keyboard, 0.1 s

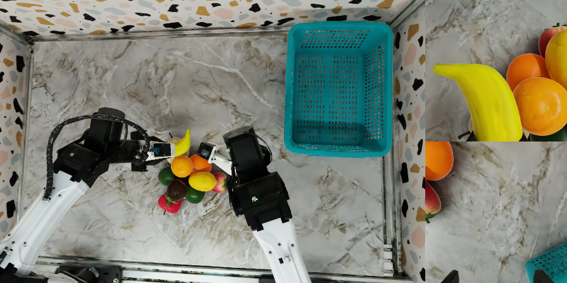R -4 689 10, -12 96 26, 40 -19 90, 60. L -211 740 32, 66 75 5, 3 3 -100, 28. Camera 854, -12 99 7, 99 12 0

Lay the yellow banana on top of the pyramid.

R> r1 L> d3 r4 s10 e1 x10
